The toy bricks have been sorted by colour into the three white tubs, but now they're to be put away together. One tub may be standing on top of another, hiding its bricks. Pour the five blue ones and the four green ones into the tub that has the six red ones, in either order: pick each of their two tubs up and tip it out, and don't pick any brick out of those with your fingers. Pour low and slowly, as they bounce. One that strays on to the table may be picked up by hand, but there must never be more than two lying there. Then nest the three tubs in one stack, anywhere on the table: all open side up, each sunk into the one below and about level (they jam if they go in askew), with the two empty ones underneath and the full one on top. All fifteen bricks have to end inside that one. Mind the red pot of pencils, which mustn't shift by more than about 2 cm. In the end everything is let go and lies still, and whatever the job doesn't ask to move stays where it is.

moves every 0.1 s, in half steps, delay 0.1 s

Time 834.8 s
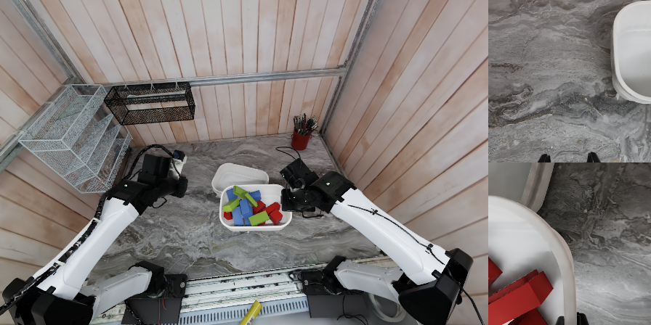C550 R532653332486593534599516498006 L437648353512575565595510472024

R466444607504538491496
R471450603502538490496
R473454597501536487496
R472458590503530493496
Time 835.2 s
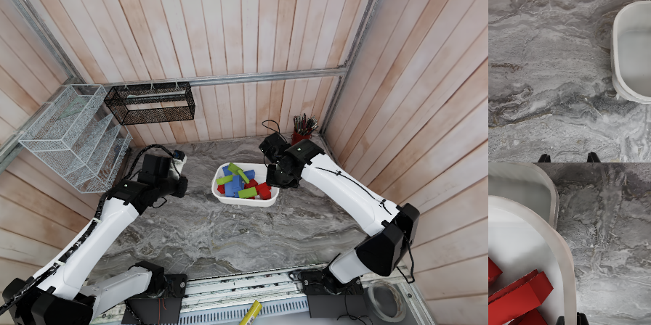C550 R524647350498594533598508483006 L437648353512575565595510472024

R472462584508524497496
R484482556507518499496
R496498535505512498496
R507508514503510499496
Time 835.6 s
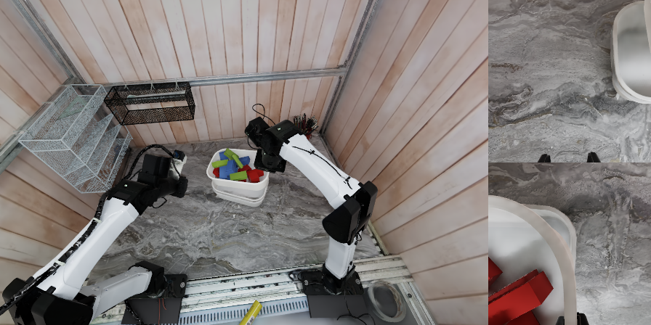C550 R518644362504594533597505474006 L437648353512575565595510472024

R508506508504508500496
R507500509506506501496
R504496511507506503496
R503488514509506504496
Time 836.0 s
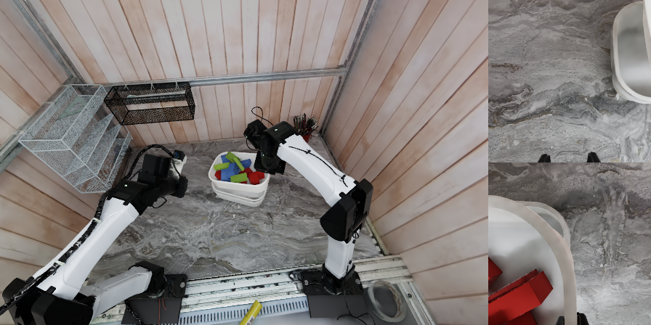C550 R519647361507595530596502473006 L437648353512575565595510472024

R503488514509506504496
R501488513509506504496
R501488513509506504496
R501488513509504504496
R500488511507504503496
R499490506506502502496
